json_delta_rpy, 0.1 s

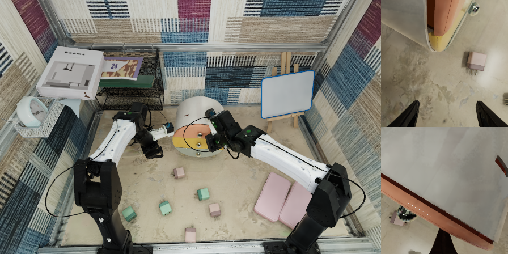R 380 -27 203, 61 27 -74, 42 -91 1, 0. L 377 196 140, 14 -37 -92, -92 -38 1, 72. Camera -117 74 885, 63 -2 -77, -3 -100 0

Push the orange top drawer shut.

{"left": {"position": {"x": 0.5, "y": 0.2, "z": 0.6}, "grip": 0.82}}
